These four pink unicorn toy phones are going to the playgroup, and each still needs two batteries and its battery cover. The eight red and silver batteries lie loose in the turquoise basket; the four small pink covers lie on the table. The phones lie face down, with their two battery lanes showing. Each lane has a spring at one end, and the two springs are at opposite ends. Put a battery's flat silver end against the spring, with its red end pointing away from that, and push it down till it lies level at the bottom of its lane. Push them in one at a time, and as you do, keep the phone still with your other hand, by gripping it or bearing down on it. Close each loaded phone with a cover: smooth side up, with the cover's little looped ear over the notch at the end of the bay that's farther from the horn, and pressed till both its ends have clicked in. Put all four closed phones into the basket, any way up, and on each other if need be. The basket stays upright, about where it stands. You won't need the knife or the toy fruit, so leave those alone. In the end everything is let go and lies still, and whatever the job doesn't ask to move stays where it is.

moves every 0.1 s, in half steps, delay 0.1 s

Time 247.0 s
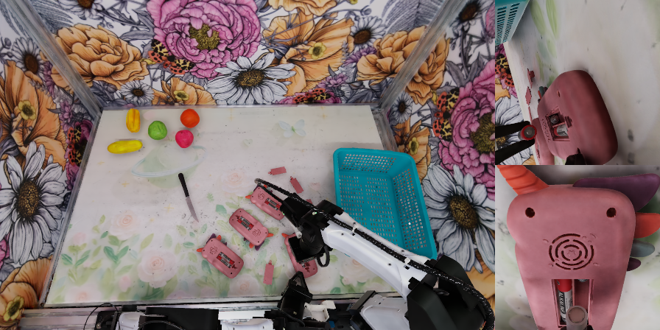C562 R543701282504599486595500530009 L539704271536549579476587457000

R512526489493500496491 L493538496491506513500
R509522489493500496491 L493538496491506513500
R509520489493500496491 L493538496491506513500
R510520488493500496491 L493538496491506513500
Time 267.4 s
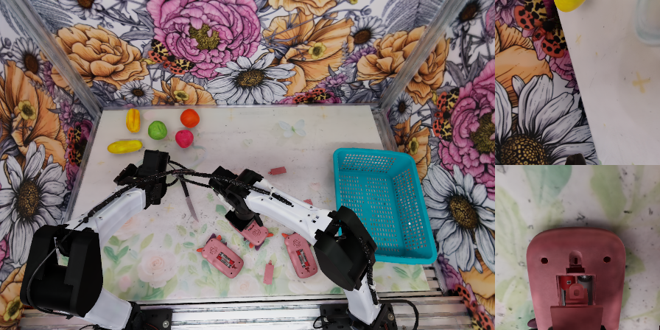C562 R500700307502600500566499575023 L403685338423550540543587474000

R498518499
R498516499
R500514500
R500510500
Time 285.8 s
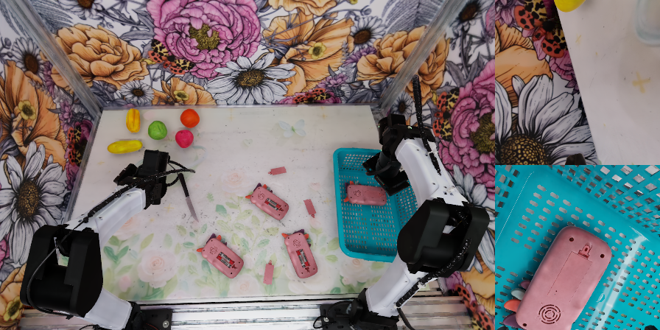C562 R604683333527596497547484413080 L403685338423550540543587474000

R486422496496442510500
R477432492496440510500
R470440488496440510500
R460452481496440510500
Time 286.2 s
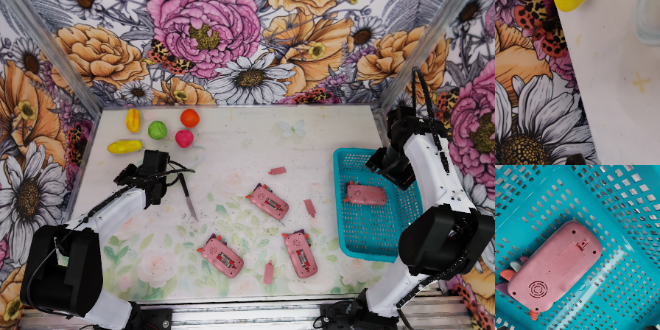C562 R604676332526597498566481427080 L403685338423550540543587474000

R454458480499440509500
R443470478499440509500
R438484470497440508500
R437494469496440510500
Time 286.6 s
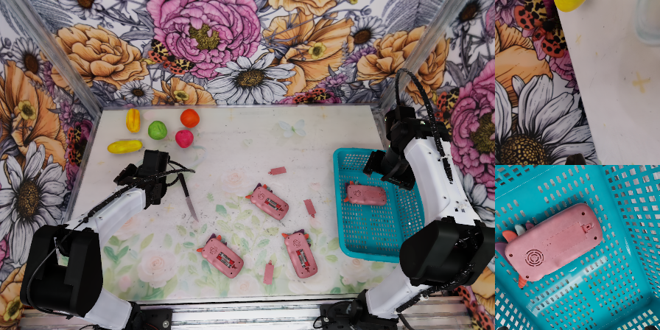C562 R599672328525597501584479450080 L403685338423550540543587474000

R439496473498442511500
R440494478501442510500
R439492480502442508500
R439494480502442508500
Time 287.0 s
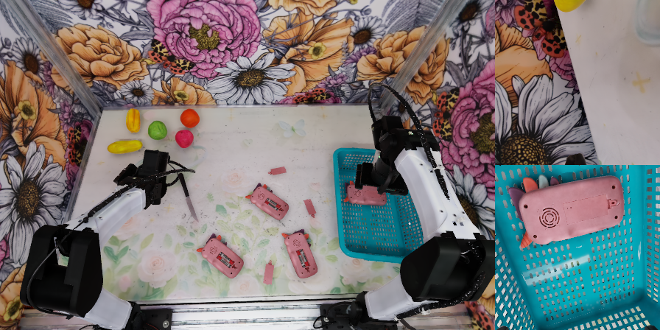C562 R591673322523597501595478477080 L403685338423550540543587474000

R439494480501442510500
R440496478501442510500
R439496477501442510500
R437498476500442512500
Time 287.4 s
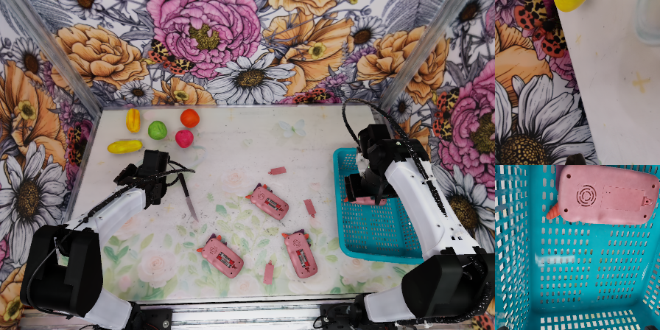C562 R583674317522598503597478506080 L403685338423550540543587474000

R437498476500444512500
R439500477500444512500
R438500475498444511500
R438500475497444512500
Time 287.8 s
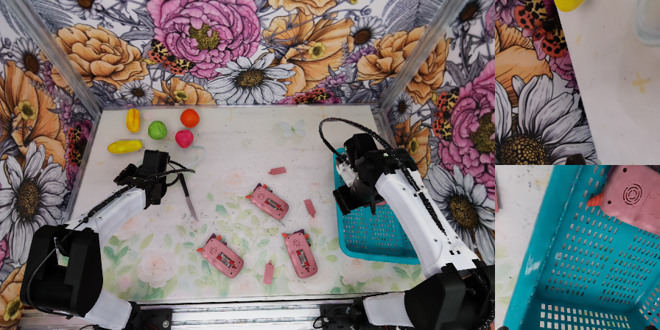C562 R575675312520598504592480534080 L403685338423550540543587474000

R436500473497444512500
R437500472497444512500
R437500469497444512500
R437500469495444511500
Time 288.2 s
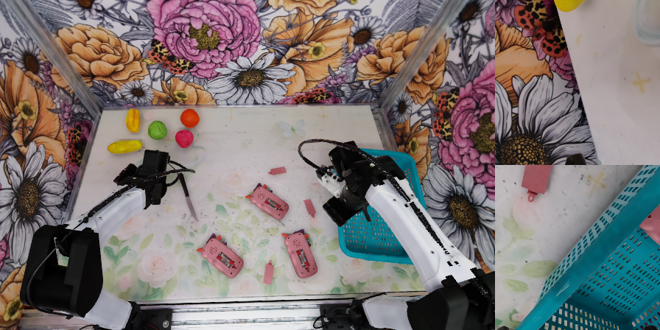C562 R568676307518598505579482559080 L403685338423550540543587474000

R437502469495444511500
R438502467495444511500
R440504464495444511500
R439502466495444511500
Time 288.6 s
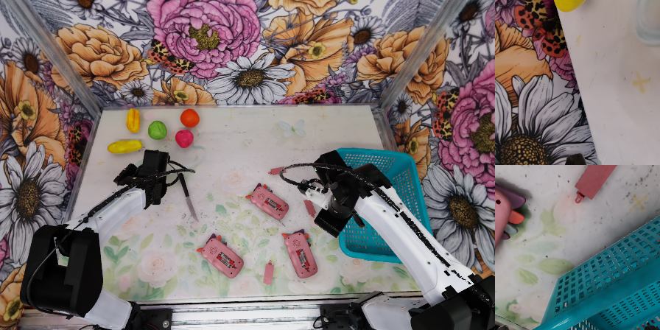C562 R560677302517598506559485580080 L403685338423550540543587474000

R439502466495444511500
R438504467494444513500
R439504466494446513500
R440502464494446513500
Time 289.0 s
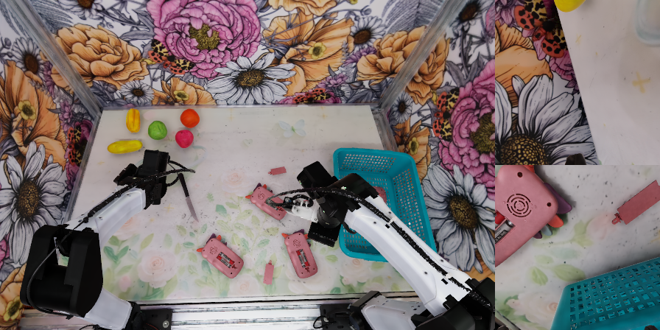C562 R552678298515599507534488593080 L403685338423550540543587474000

R438502463494444513500
R438504463492444512500
R438504463492444512500
R439504461491446511500
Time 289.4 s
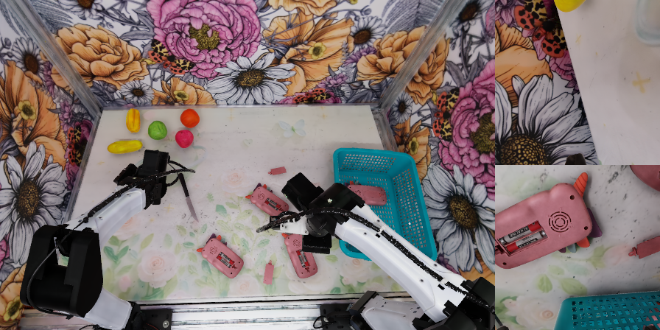C562 R545679293512599508506491599080 L403685338423550540543587474000

R440506460491446511500
R439508458489444510500
R439510458488444507500
R456510469488460507500
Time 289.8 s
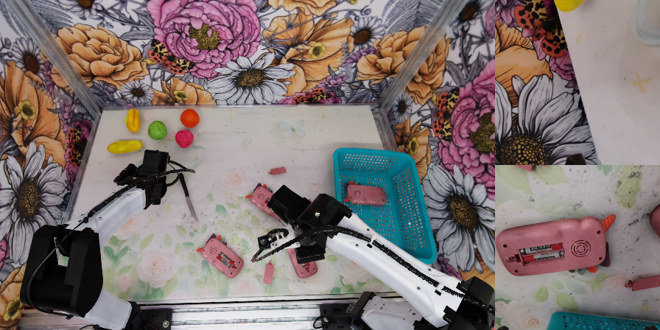C562 R536679287509599509474493596080 L403685338423550540543587474000

R458510473488464507500
R458506476490468508500
R457506475490466508500
R462504478492474509500
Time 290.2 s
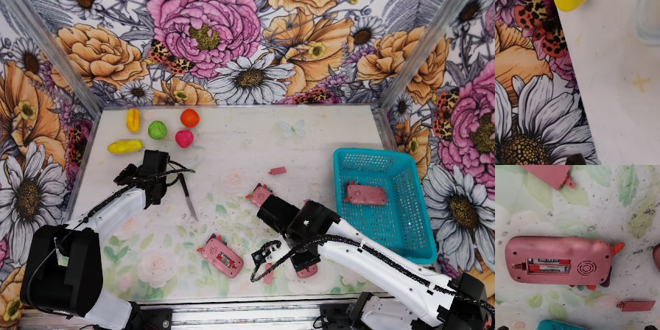C562 R532681284509599508458496591080 L403685338423550540543587474000

R467502481492480509500
R469500482492482509500
R467500481490480508500
R465500480489480510500
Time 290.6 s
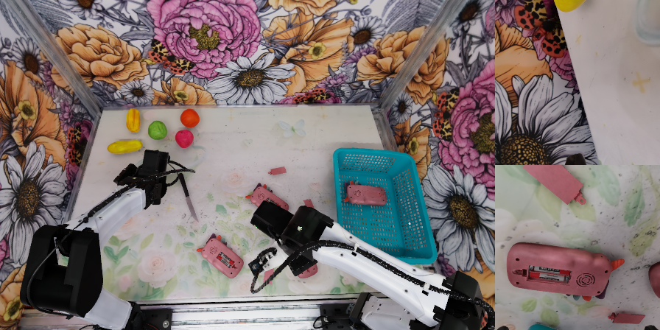C562 R529682282508599508449497586080 L403685338423550540543587474000

R464498482491480511500
R461496482491480511500
R466494486494486510500
R471494489494492510500
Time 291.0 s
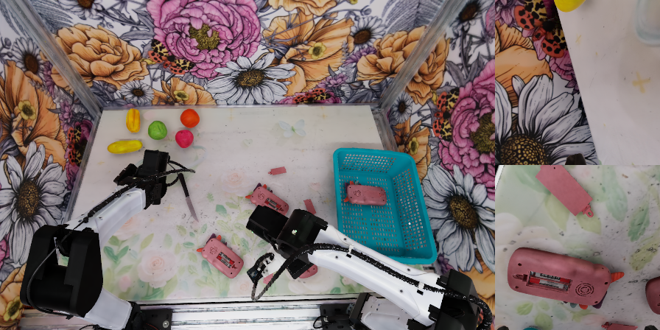C562 R528682281508599507443499582080 L403685338423550540543587474000

R477492492494496510500
R478492493494496510500
R478492493494496510500
R478492493494498510500
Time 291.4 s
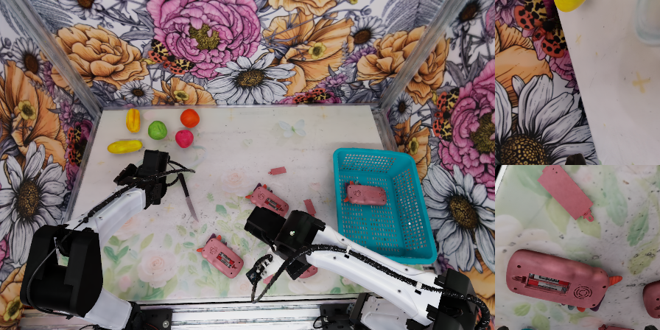C562 R527682281507600507441499581080 L403685338423550540543587474000

R483494494495498508500
R489498495496500507500
R493500496
hold
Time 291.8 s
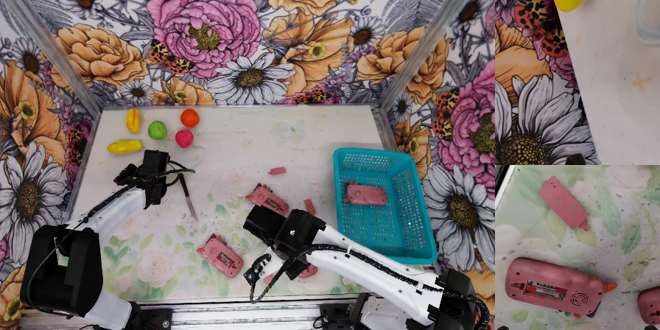C562 R525682280504600505441498580080 L403685338423550540543587474000

hold
hold
hold
R487504491498484499500
R473508483498468499500
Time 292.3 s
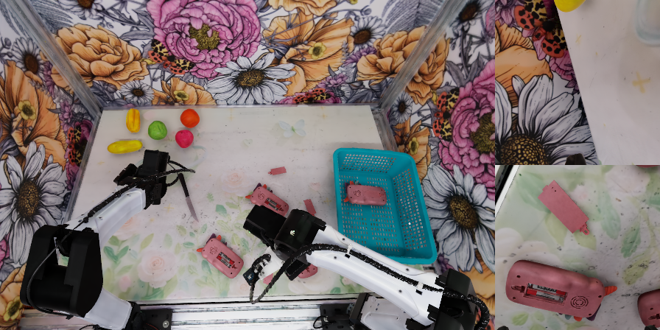C562 R524682280503600504440498580080 L403685338423550540543587474000

R465516477497454498500
R466522478496448500500
R476530485497446501500
R482536491496444502500
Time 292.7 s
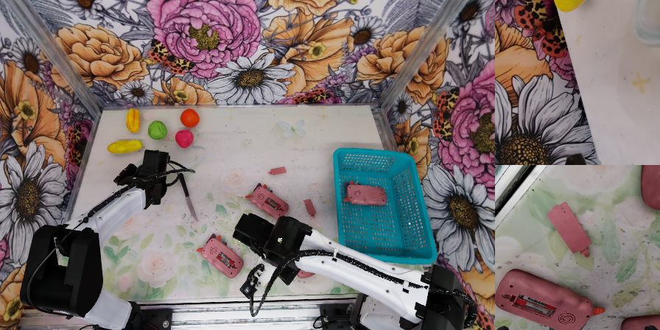C562 R519684276503600503425500566080 L403685338423550540543587474000

R493546493497446501500
R503554492495450497500
R507552493495456497500
R506536494497470498500
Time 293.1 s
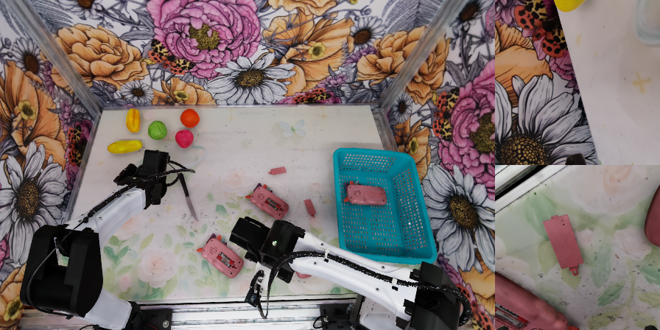C562 R516689276500600502411500545080 L403685338423550540543587474000

R508532495497474498500
R510530495498478496500
R514534493496478495500
R516534494496480495500
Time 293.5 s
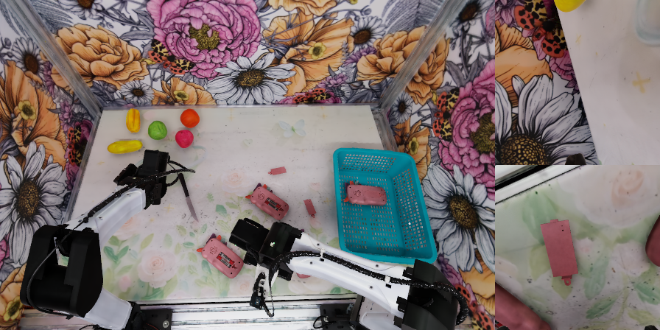C562 R515693276499600502405499532080 L403685338423550540543587474000

R516530494496484495500
R515528495496486495500
R516528494496486495500
R516524494497490493500
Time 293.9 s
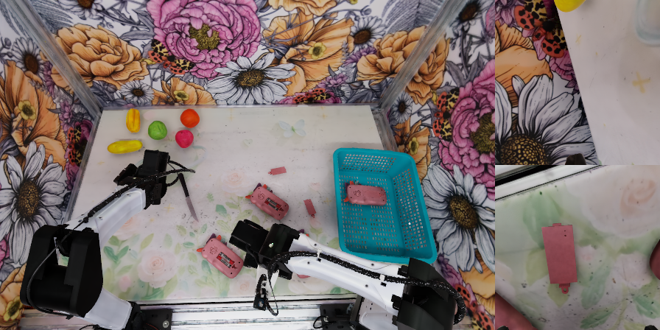C562 R515695276498600501403498525080 L403685338423550540543587474000

R519520493497494493500
R518516495497496493500
R520516494497498493500
R519516493497500493500
